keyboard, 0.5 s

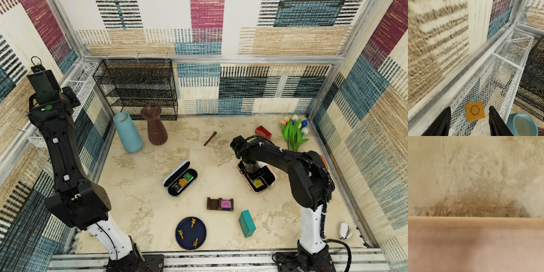R 226 848 465, 30 94 14, 43 0 -90, 40. L -506 469 557, -52 43 74, 81 -1 58, 44. Camera 875, -1 77 63, 100 1 0

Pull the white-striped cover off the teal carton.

R> a12 r47 s7 k1 x1 L> d22 r41 s12 i3 q1 j2
